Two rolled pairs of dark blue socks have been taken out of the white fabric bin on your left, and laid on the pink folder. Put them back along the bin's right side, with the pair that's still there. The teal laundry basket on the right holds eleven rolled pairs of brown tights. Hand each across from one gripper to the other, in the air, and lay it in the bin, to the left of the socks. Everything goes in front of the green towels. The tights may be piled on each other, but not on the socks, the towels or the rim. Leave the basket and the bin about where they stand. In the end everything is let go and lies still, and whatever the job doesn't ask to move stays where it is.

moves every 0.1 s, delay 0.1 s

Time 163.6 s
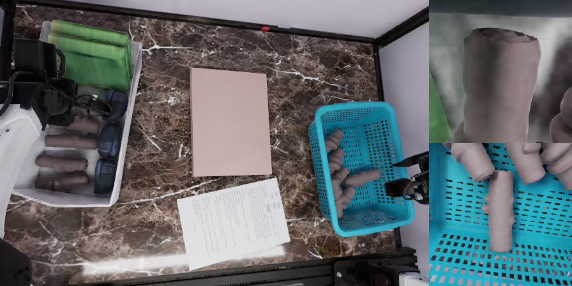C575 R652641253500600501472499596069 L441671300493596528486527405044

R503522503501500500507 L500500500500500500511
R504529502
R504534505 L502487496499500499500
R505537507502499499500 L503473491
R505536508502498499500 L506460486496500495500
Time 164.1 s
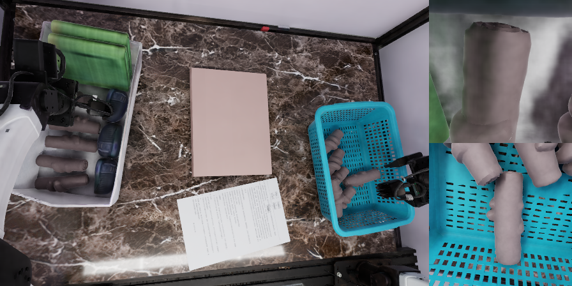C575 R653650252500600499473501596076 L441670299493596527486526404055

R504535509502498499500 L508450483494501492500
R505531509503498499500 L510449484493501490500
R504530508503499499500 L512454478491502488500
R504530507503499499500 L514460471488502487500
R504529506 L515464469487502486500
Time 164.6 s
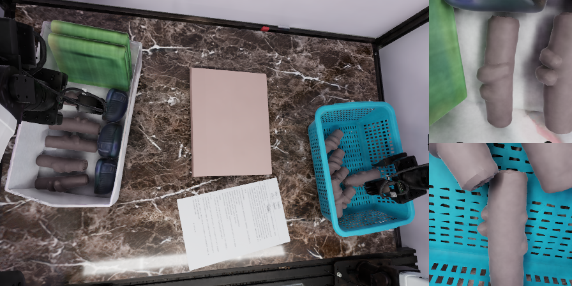C575 R654661253500600500473500596076 L442652295500598522487522403055

R503523505 L514472475489502488500
R503520505 L514476478491502489500
R502517505 L513482480492502491500
R502518503 L513483482493502491500
R502517501 L511484486494501492500
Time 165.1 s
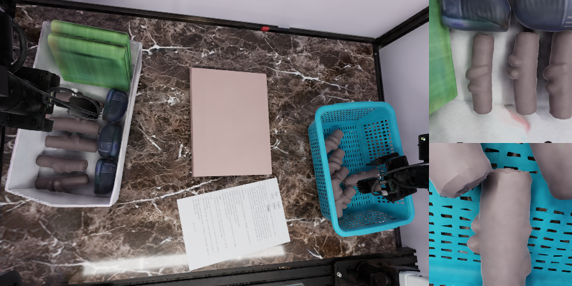C575 R655667254500600501472499596076 L445642288509599513488514402055

R502516501 L510486488495501493500
R502514501 L509489490496501493500
R501513500 L509492491496501494500
R501512500 L509493493497501494500
R501512499 L508491495498501494500
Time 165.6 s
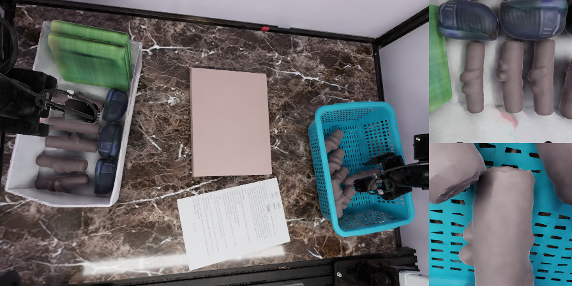C575 R656670255500600501472499596076 L446637285512599510488512401055

R501512499 L508491496498501494500
R501510498 L507494497498500495500
R500509498 L507497498498500495500
R500507498 L507501499498500496500
R500507498 L507501500498500496500
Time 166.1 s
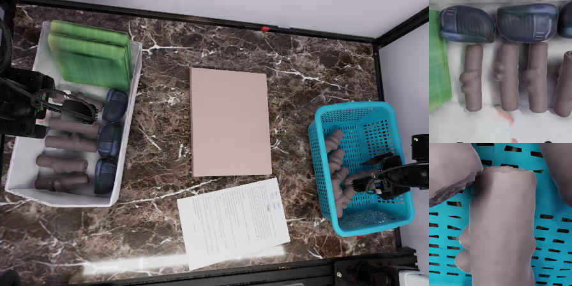C575 R656671255501600502472498596076 L446635283514599509489511401055

R500507498 L506501501499500496500
R500506498 L506501501499500496500
R500504499 L506503501499500496500
L504503501
L502504501
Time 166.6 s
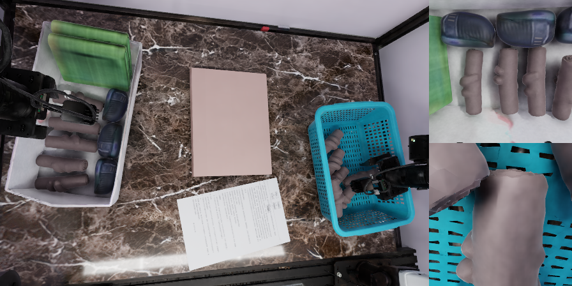C575 R656673254501600501472499596076 L448634283517598509489511401055

L501504501
L500505501
L499505501
L499504501
L499502501
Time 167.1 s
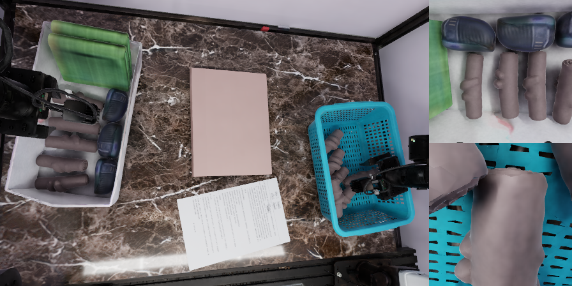C575 R656673254501600501472499596076 L448635284518598508489511401055

hold
hold
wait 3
R500500500500500500460 L510497496499497499525
R500500500500500500460 L520494493498494497525
R500500500500500500460 L533491489496489494517
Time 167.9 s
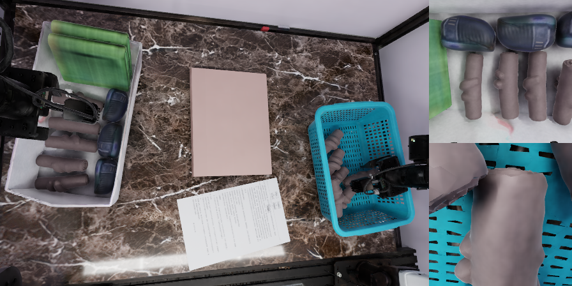C575 R656673254501600501472499596037 L448635284518598508491510401079

R500500500500500500463 L542488485494486491500
R500500500500500500466 L547486483493484489500
R500500500500500500468 L546483481493482488500
R497485501501499501469 L542481481493481488500
R494470501502497502469 L541480481492481488500
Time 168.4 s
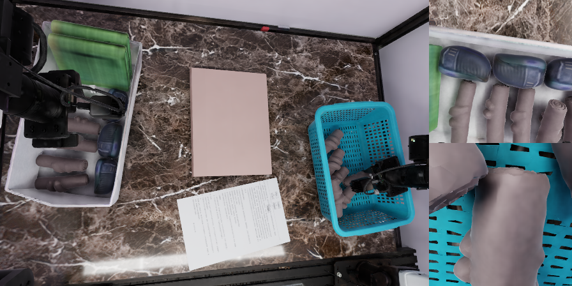C575 R656673254501600501472499596032 L462634281526596504508502400079

R494470502502498502490 L530482483494486490500
R487459506506496505490 L527484484494488491500
R479455508509494508490 L524484486495489492500
R471451509510491511490 L526483486495488491500
R463450510511489513490 L529482485495488491500
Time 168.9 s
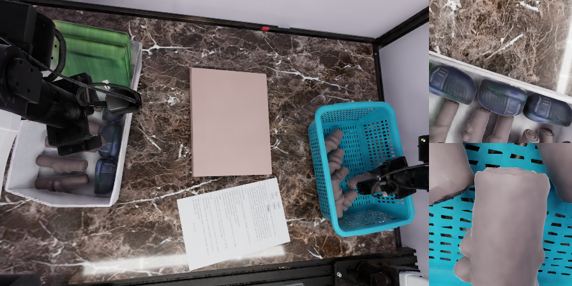C575 R653663254498600504468495595032 L471632278534594501523492403079

R458452510512488515490 L530481485494488490500
R457458508511489515490 L528482485495489490500
R454461508511488516490 L528482485493489490500
R452461509512488517490 L529482484493488490500
R456465510512489516490 L526483485493490491500
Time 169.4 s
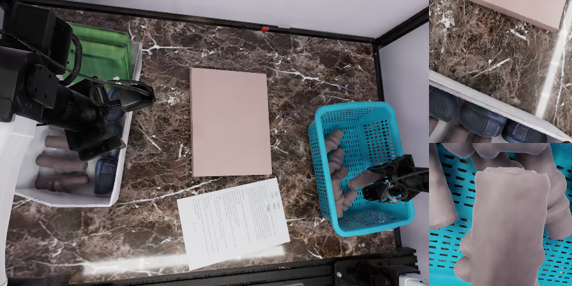C575 R640652256483598512457481588032 L479630276542591498535482408079

R454464511514489517490 L528482485493489490500
R452464512515488518490 L528482484492489489500
R458466512514490516490 L525483486493490491500
R454466515516489517490 L527482485492490490500
R452466516516488519490 L529482485491489490500
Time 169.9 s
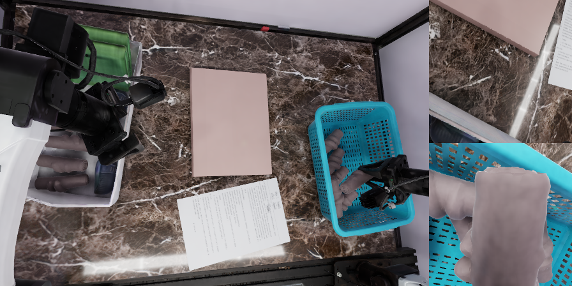C575 R627646256467593517451468581032 L486628274550587495544470416079

R458468515515489517490 L525483486493491491500
R454468514516488519490 L527483485492491490500
R452468514517488519490 L528483484491490489500
R457470512515489517490 L524483487493492491500
R454471510515488519490 L527482487492491490500
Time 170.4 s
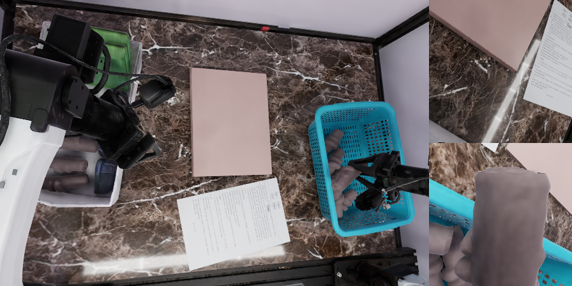C575 R613641260451584523447450568032 L493626271557582490551456426079

R453473510514488520490 L529481489492491489500
R459475508513490518490 L526482490494492490500
R454474508513488519490 L528482489493492490500
R451472509514488520490 L529481488491491490500
R458474508512489518490 L525481490494493491500
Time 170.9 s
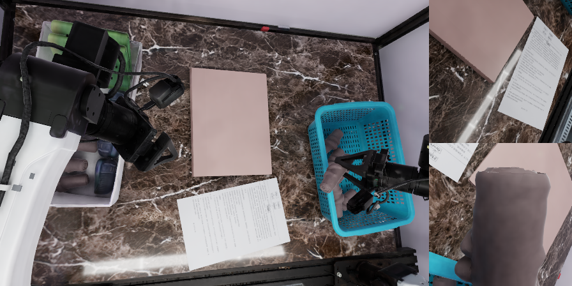C575 R601637262437573526448435555032 L501624269564576487555444438079

R454475508512488519490 L527481488492492490500
R452476510512488520490 L529481488491492490500
R457479508511489518490 L526482489493493491500
R453478507511488519490 L529480488493493490500
R451475508512487520490 L529480488491493490500
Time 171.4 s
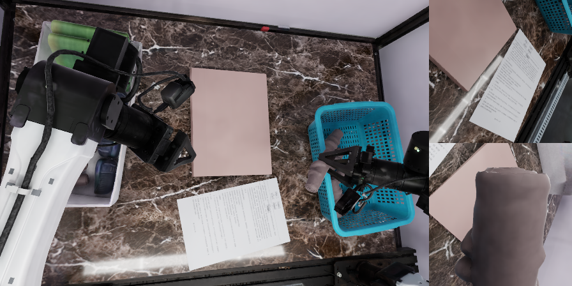C575 R587634263424560525452422541032 L509623266569570484557434451079

R455475508511488519490 L526480489493493490500
R452475507512488519490 L528478489492493490500
R451473506512487519490 L530479488491493490500
R453472505512488518490 L529478488492494491500
R451470505512487518490 L530478487492495491500
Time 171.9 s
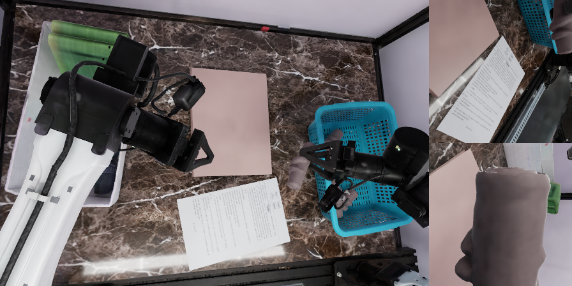C575 R572633266413546519460412528032 L517621264575564482557425467079

R450465507513488519490 L530478487492495491500
R450460508514488520490 L530478487492494491500
R459458507513490517490 L524480488494496492500
R465455506512491516490 L522479489496497492500
R470455506511492514490 L520478491497497492500
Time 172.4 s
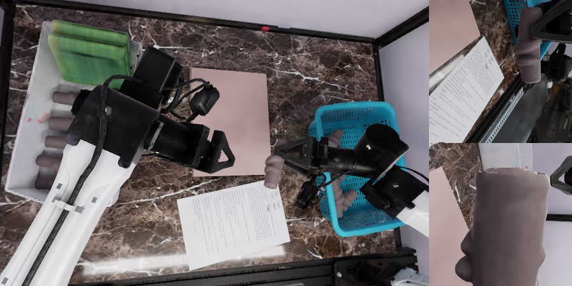C575 R558632267407534514468407518032 L525619262578559480556419481079

R470457505510493514490 L519479491498498492500
R472462503508493512490 L518480489498499493500
R476466501507493511490 L517480489500499493500
R480467501506494510490 L514481490500500494500
R482467501507495510490 L513481491501500494500
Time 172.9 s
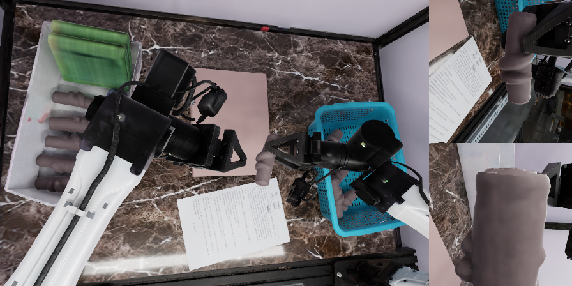C575 R551627269404527511474404512032 L530618261580556479555417488079

R483468500506495509490 L512481491501500494500
R482468499506494509490 L512481492502500493500
R482468500506494509490 L512481492502501493500
R485470499506495508490 L510482492503501493500
R488473499505496508490 L508482491503502494500
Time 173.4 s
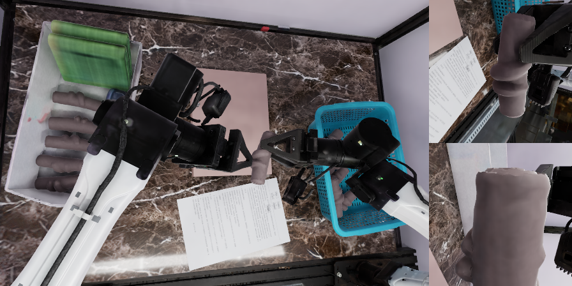C575 R548626269403524510477403509032 L532617260581554479554416492079

R491474498505496507490 L507483492504502494500
R492474499504496507490 L506483491504502495500
R492475498504496507490 L505483492504502495500
R492475498504496506490 L505483492504502495500
R493477499504497506490 L504485492504502495500
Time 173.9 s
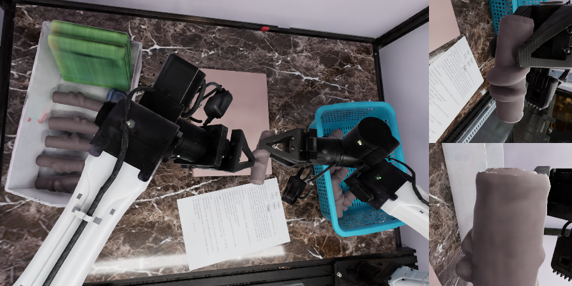C575 R547623269403521509479402508032 L533615260582553479553416491079

R495484498503498504490 L503489495503501496500
R497493499 L502496498
L501502502
L500505502
L500505501
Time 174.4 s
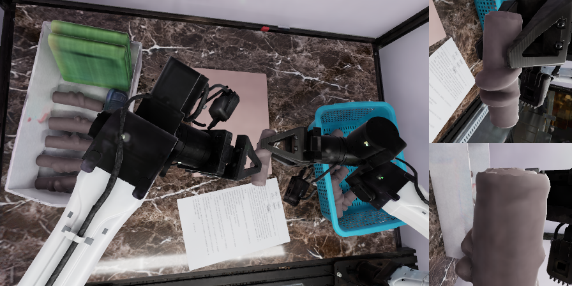C575 R545619269402517507483402505032 L534611258584551480549414487079

L500505501
L500504501
L500504501
L500504501
L500504501
L500503501
L500503501
L500503502
L507505499
L513508497499500501500
L521511495498500501500
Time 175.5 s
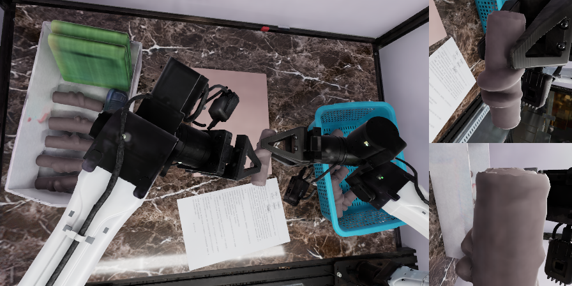C575 R545619269402517507483402505032 L535612258584550480549414489079

L524512495
L521511498499499501500
L517512501
L514512504500498502500
L512512505500497502500
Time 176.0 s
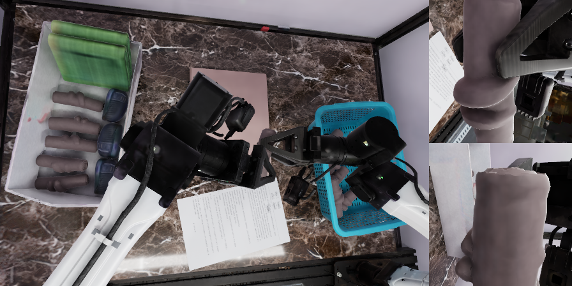C575 R545619269402518507483402505032 L542614254584549476548413490079

L511512504500498502500
L510512504501498503500
L510510504501498502500
L510511504501498503500
L508510504502498502500
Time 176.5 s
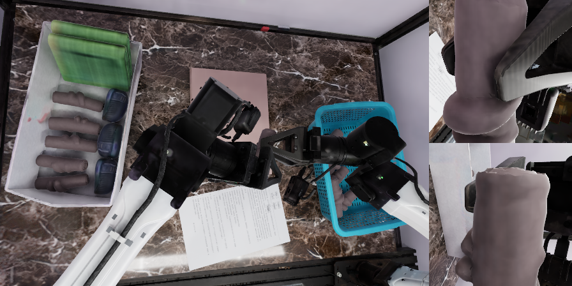C575 R545619269402518507483402505032 L546616253584549476548413491079

L505509505502498502500
L503508505502498502500
L502506506502498502500
L501506506502498502500
L501506505502498503500
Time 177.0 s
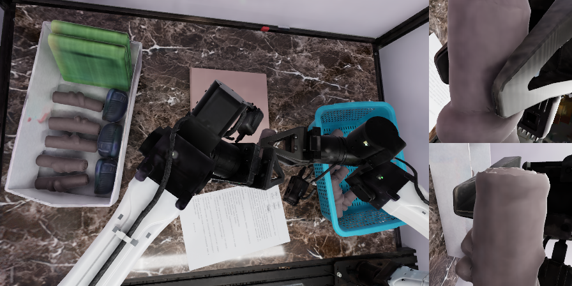C575 R545619269402518507483402505032 L547617253584549476548413491079

L501506504501498502500
L501505503
L501503502
hold
hold
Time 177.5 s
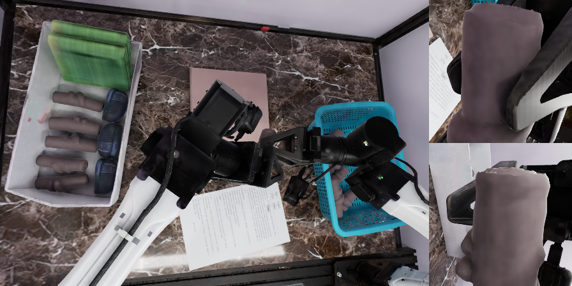C575 R545619269402518507483402505032 L547619255584551478550414491079

hold
L500499499500500500460
L500499499500500500460
L500499499500500500460
L501495499500501498460
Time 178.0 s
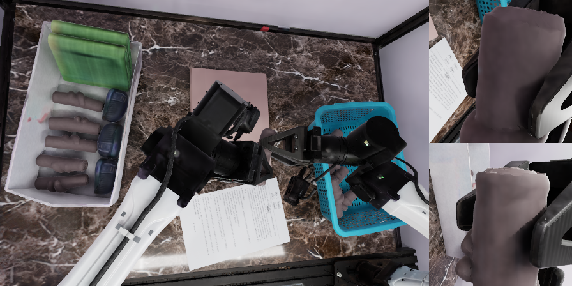C575 R545619269402517507483402505032 L547620255583552479551415492038

L501495498501501498462
L500495498500501499465
L500496498500501499466
L500496498500501499466
L500496498
L500496498
L500496498
L500496499
L500496499
L500496499
L500496499
L500496499
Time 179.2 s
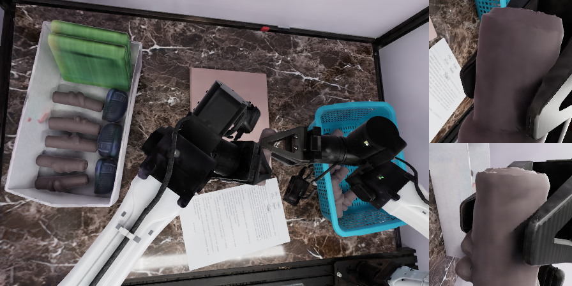C575 R545619269402517507483402505032 L547620255583552479551414492034

L501497499
L501497499
L501497499
L501497500
L501498500
L501498500
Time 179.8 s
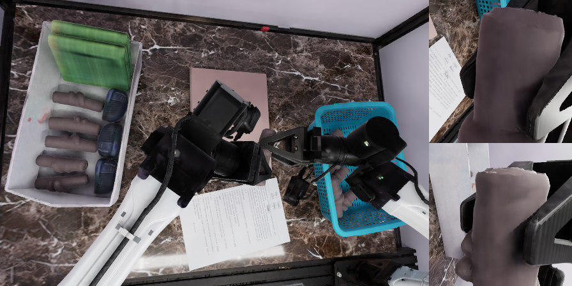C575 R545618269402517507483401505032 L547619255583552478551415492034

L501498500
L501498500
R501502499 L501498500
L501498500
L501498500
R501502499500500500535 L501498500
R501502499500500500535 L501498500
R501502499499500500533 L501498500
L499504503
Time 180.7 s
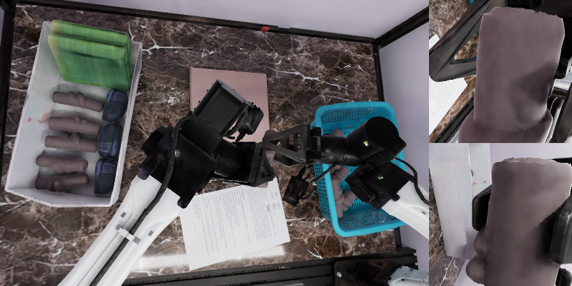C575 R545619269402518507483402505066 L548617254584548476547412491034

L497507504501497504490
R500498500 L497508504501497504490
R500497500 L497508504501497504490
R500497500 L497508504501497504490
R500497500 L497507503500498503490
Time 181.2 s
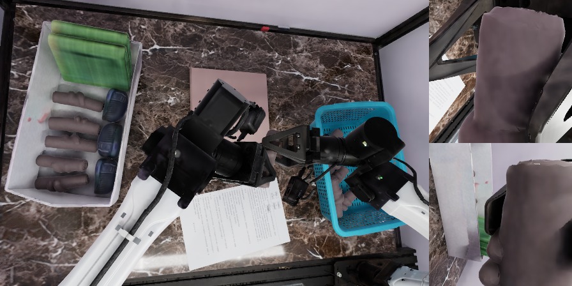C575 R545620269402518507482402505066 L548617254584549477548413490034

R513496499497502500500 L490505505500498503490
R525495497493503499500 L484504506
R533494495486506499500 L475505510502501503490
R537492494481509498500 L468505514505502503490
R535493493476510498500 L459506521508501505490
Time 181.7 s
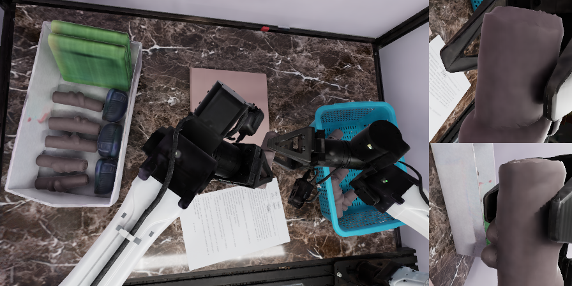C575 R551620268403520510482403515066 L545619254582552476550414487034

R531495491474511498500 L455507524511502505490
R527499492473512498500 L460509517512505506490
R527502493472513498500 L464512511512508507490
R527502495472515498500 L466514510511508508490
R526502496472515498500 L467515510511508509490
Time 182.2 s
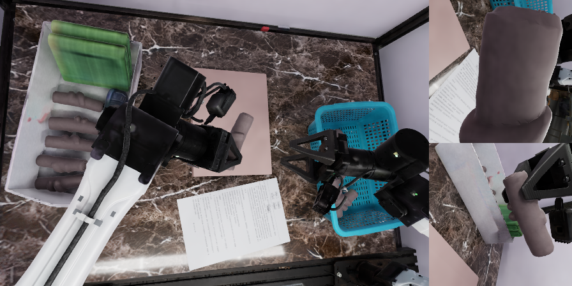C575 R561619265405527516483412545066 L531620263579559484554420472034

R525502495473516498500 L467516511510508509490
R525503495473516498500 L467516512510508509490
R525505494473517498500 L468515511510508509490
R525505495473517499500 L469515509509508509490
R524505495473517499500 L470514509509508510490
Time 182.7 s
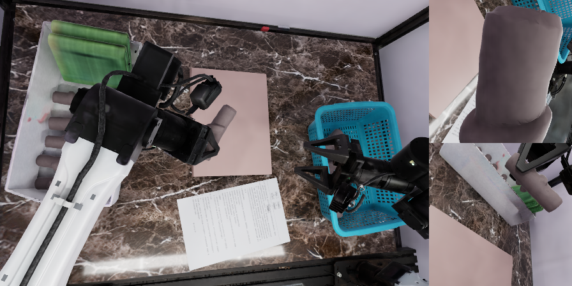C575 R569620262409535523491430571066 L520624268572568489558431455034

R523506495473517499500 L471513509509508510490
R523506494473518499500 L471514509509507510490
R523507493473518499500 L470515509508507510490
R523507493474518499500 L470514509508507510490
R523507493474519499500 L471513509508508510490
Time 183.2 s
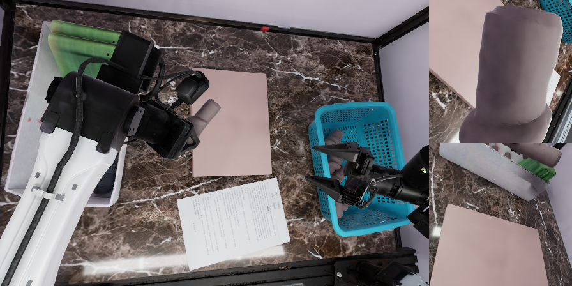C575 R576622260415544528506455589066 L511627272564576494560445441034

R522507493474519499500 L472513509508508510490
R522508493474519499500 L472513509508508510490
R522507493475520499500 L472514509507508510490
R522506493476520499500 L472514509507508511490
R522504493477521499500 L472513509507508511490
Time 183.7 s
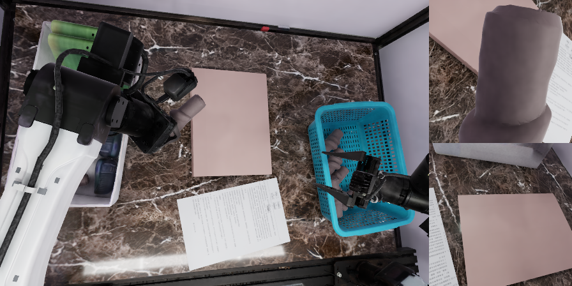C575 R582625257422555531525482595066 L502629277556583500559461429034

R522503494477521500500 L472513508507508511490
R522503494477521500500 L472513508507508511490
R521502495478522500500 L472513509507507511490
R520500495479522499500 L472513509507507511490
R520497495480522499500 L472513509507508511490
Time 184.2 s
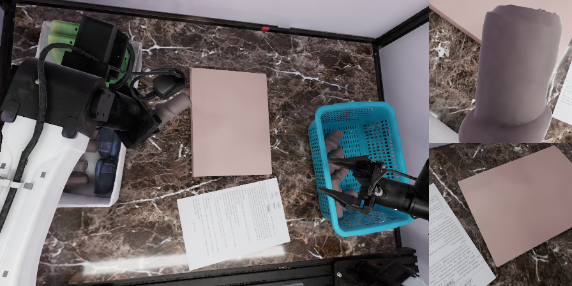C575 R589629254431565531547508588066 L494632280546589506556477420034

R520495495481522500500 L472513509508508511490
R519493496482522500500 L472514509507508512490
R520492496483523500500 L472514509507508512490
R519492496483523499500 L472510510508508511490
R520492496483524499500 L471511510508508511490
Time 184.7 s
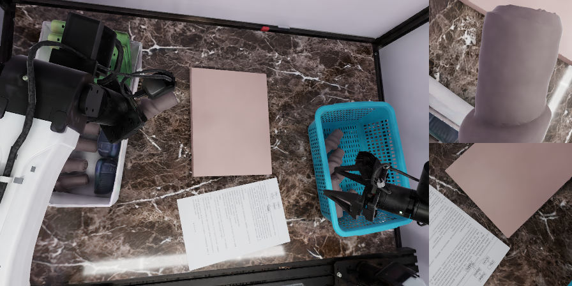C575 R594632251440575529567527569066 L486636284536593512549492413034

R520493496483524499500 L470510510508508511490
R520494496484524498500 L471508510509508512490
R520494495484524498500 L471506511509508512490
R520495495484524497500 L471505511509509512490
R521496495484525497500 L470503511510509512490
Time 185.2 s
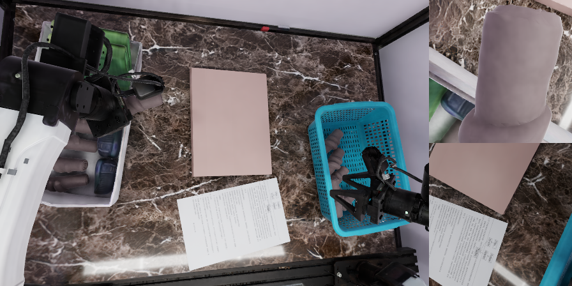C575 R600634248451583526583536542066 L477641289525595517540506409034

R521497495485524497500 L471502510509508511490
R519498496486522497500 L473502508508507510490
R517497497488519497500 L477498508507506509490
R514496498491516497500 L480497506507505507490
R512496499493513497500 L483496504505504506490
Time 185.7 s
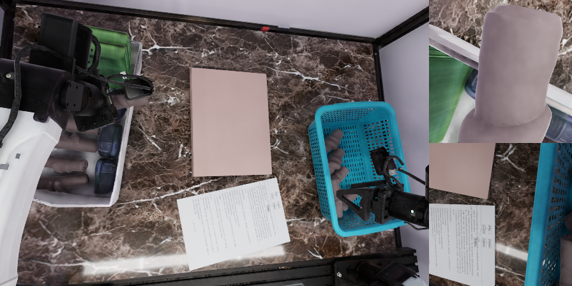C575 R606635246459589522591538514066 L469644293516596523530517406034

R510496500494511497500 L484497502504503505490
R510495501495510497500 L485496502504503505490
R509495502495509497500 L485496502504502505490
R509495502496509497500 L485497501503502505490
R508495502498507498500 L487494500503501503490
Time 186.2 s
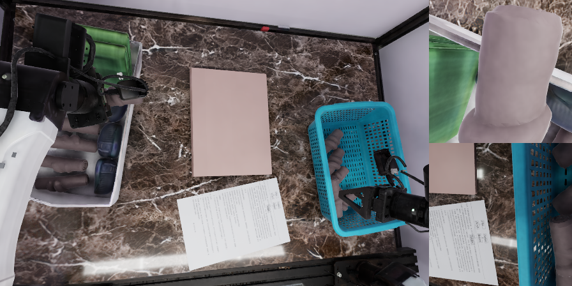C575 R608636244464591519593536501066 L466646294512596526525522406034

R506494503499504498500 L490493499502500502490
R505493504 L492494497
R504493504 L494493496
R504493505 L494493496
R503492505 L494493496
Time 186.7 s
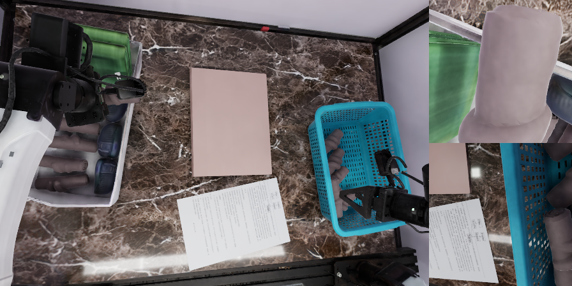C575 R609636244465592518593536498066 L465645295511596527523524406034

R503493504 L495494496
R502496502 L496496497
L498500497
L499502498
L500503498
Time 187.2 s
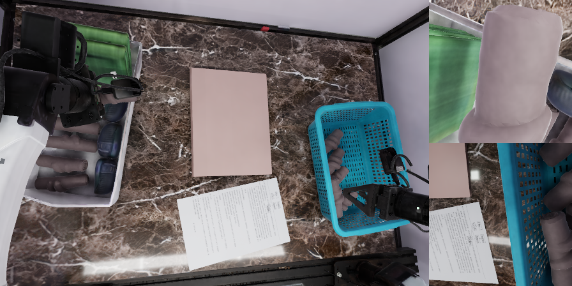C575 R610634245466592519594535497066 L463643295511595529524526406034

L500503498
L500503498
L500503498
L500503498
L500503499
L500502500
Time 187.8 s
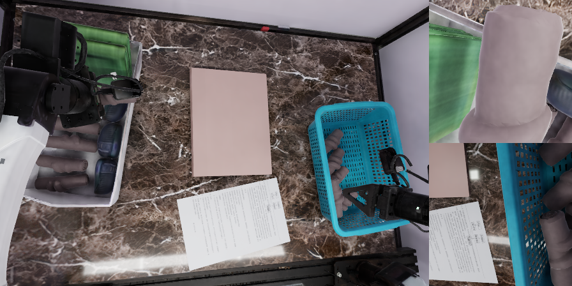C575 R610634245467592519594535497066 L463643294511595528524525406034

L500502500
L500502500
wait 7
R505502498496507499500 L492505505502503503490
R510505495492514498500 L484508509504505507490
R516507492488520496500 L476512513506507510490
R520509488485524495500 L473512518508509511490
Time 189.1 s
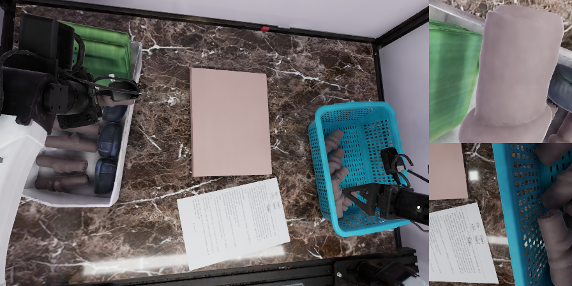C575 R611634245468593518594534490066 L460646294508596527521525405033

R523510486483526493500 L472512522509510512490
R524510484483527493500 L471511525510511512490
R526511483483528492500 L470514527510511513490
R527511482483528491500 L469519527509512513490
R527510482484526491500 L471522526508511512490
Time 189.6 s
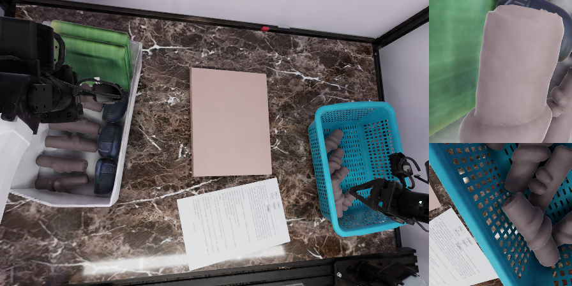C575 R618637242479597510588523459066 L449650299499594534507534406033

R525509483485524491500 L476522525507510511490
R522508483487520492500 L481519523507508509490
R516505486490515494500 L488511519506506507490
R515505487491513494500 L492510516505504505490
R514504488492511494500 L494510514504503503490
